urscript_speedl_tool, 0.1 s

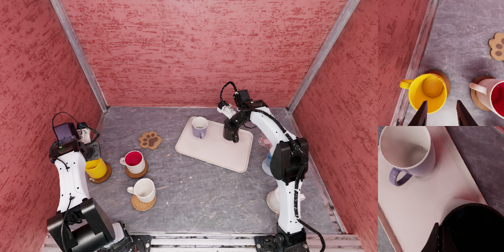R 197 756 618, -31 90 32, 75 2 67, 6. L -396 697 429, -16 83 53, 97 2 25, 39. Camera 883, 1 77 63, 100 -1 0

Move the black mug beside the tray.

speedl(in_tool([0.053, -0.167, -0.125, -0.45, -0.06, 0.59]), a=5) # right
rq_move(255) # right
speedl(in_tool([0.000, 0.000, 0.000, 0.00, 0.00, 0.00]), a=5) # left
rq_move(149) # left
